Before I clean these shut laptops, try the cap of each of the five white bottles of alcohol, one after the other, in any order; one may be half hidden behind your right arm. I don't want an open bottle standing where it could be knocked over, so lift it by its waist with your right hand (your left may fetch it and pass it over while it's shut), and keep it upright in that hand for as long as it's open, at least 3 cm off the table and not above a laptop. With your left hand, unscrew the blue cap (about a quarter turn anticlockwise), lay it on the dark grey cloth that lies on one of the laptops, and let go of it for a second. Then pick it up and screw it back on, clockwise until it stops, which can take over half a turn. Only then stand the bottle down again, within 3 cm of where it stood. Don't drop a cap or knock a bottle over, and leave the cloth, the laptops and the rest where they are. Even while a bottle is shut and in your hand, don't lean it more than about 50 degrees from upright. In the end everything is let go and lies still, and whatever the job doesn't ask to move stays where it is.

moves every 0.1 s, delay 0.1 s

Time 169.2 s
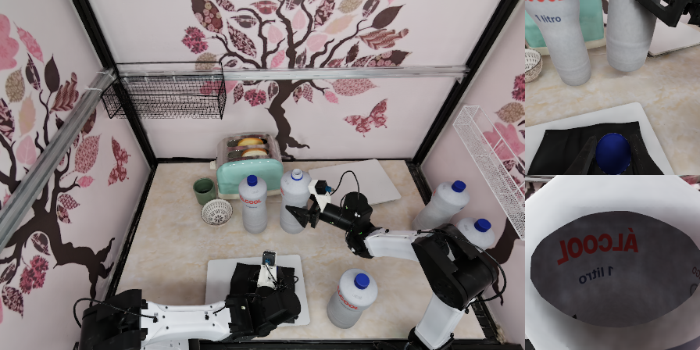C549 R519675378414503550550502586078 L505692335517545588599496483030

L507450523496501508490
L508450524496501508490
L509452525495501508490
L511454527495502508490
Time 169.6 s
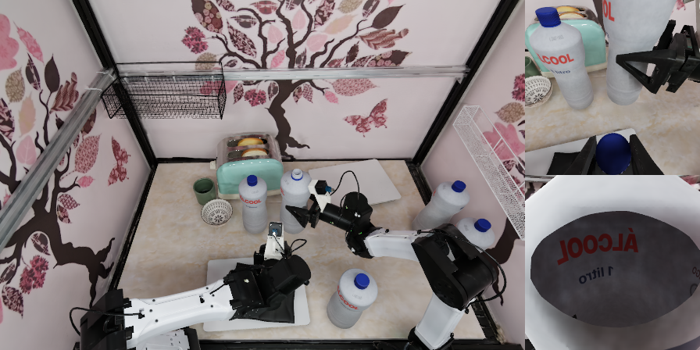C549 R519675378414503550550502586078 L509671344513545588599496487030

L510455527495502508490
L510455529495502507490
L510455529495502507490
L510455531496502506490
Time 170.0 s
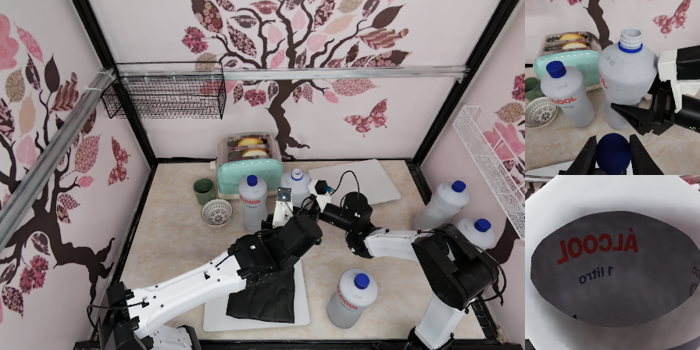C549 R519675378414503550550502586078 L513652355510546588599497490030

L509456532496503506490
L510460535496503506490
L511464539496503506490
L515485539496503506490
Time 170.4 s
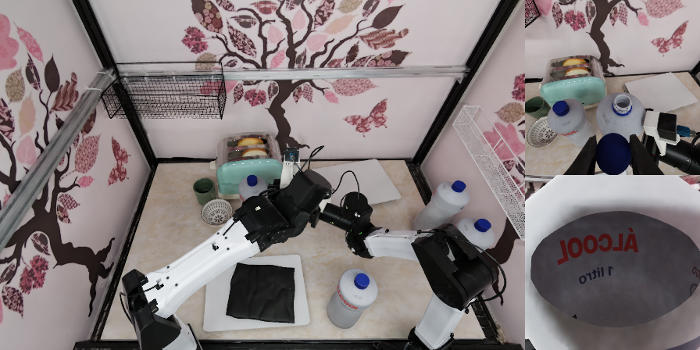C549 R519675378414503550550502586078 L517634367508545589600497492030

L516503536495503506490
L514516528494503507490
L512522520494503505490
L508522513496503503490
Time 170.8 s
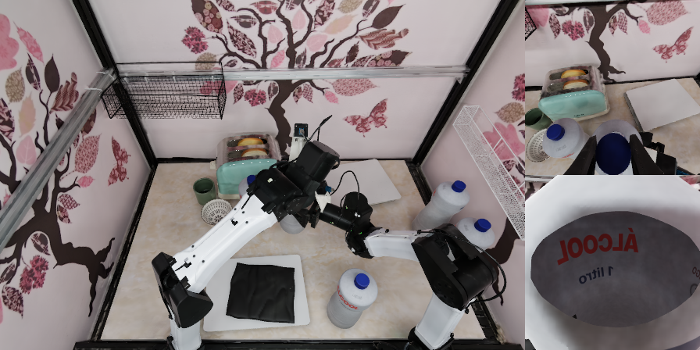C549 R519675378414503550550502586078 L521634377505548588600502493030

L505519508497503501490
L504520507498503500490
L504516506
L503511505500502498490
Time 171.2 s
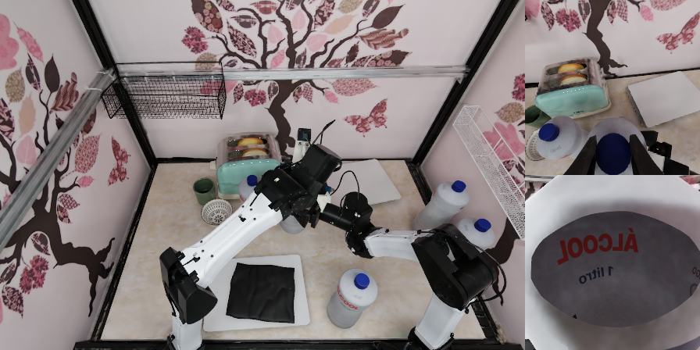C549 R519675378413503550550502587078 L521640379504550586600504493030

L502506502500502498490
L502507499500503498490
L503505499500504498490
L503501499501503497490
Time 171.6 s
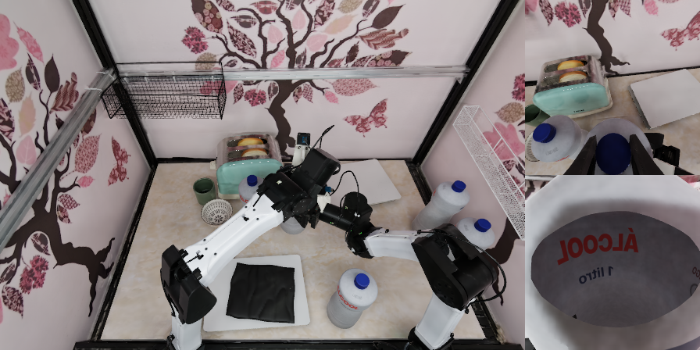C549 R519676378413504550550502587078 L521645380503550587600505494030

R501498500 L503503498500504497490
R501498500 L503503498499504498490
R501497500 L503502499499504498490
R501498500 L503502498498504499490
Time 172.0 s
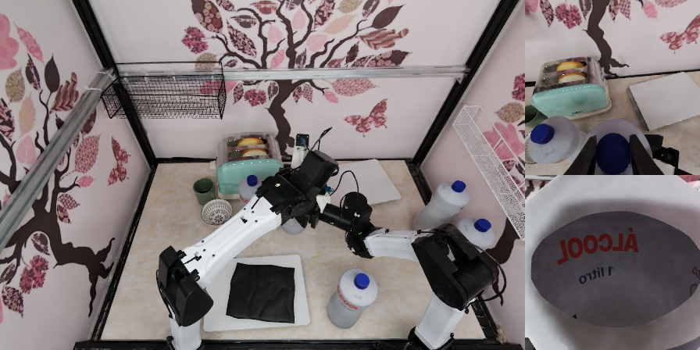C549 R519676378413504550550502587078 L521645380503549587600503494030

R501498500 L503502498498504499490
R500498500 L504502498498504499490
R501498500 L504502498499504499490
R501498500 L503502498499504499490
L503503498499503499490
L503504499
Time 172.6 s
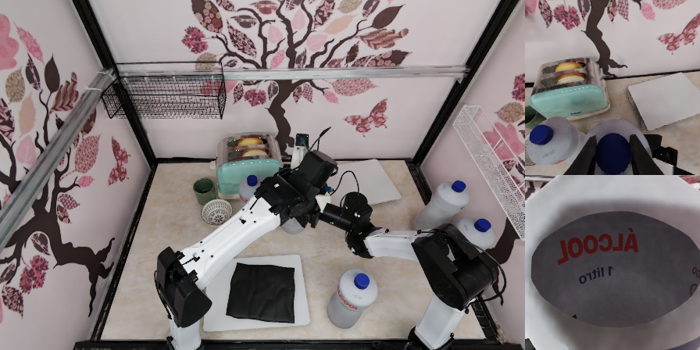C549 R519675378413503550550501587078 L521644380506548587600502493030

L502505499
L502505499
L501505499
L501505499
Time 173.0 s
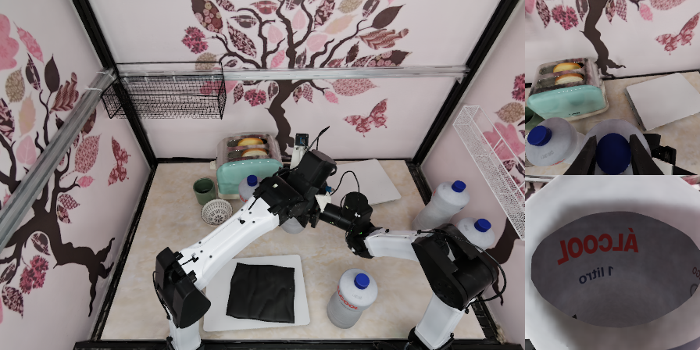C549 R519675378414503550550501586078 L521644380506549587600501492030

L500504500
L500504500
L500503500
L500503499
L500503500
L500503500
L500503500
L500503500
L500503500
L500503500
L500503500
R499500500500495500490 L501503500499508501490
R499500500500491500490 L501504499499517501490
R498498498500487501490 L504504498499525501490
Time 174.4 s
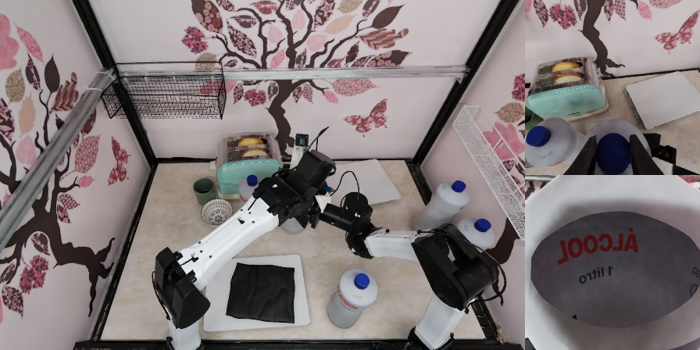C549 R519677377412505548548503588078 L521645380511550586599501487030

R497495500501485502490 L505501498500528501490
R496491502502484502490 L505498499502529501490
R496490503503484502490 L505497499502529501490
R496491502503484502490 L504496498502529501490
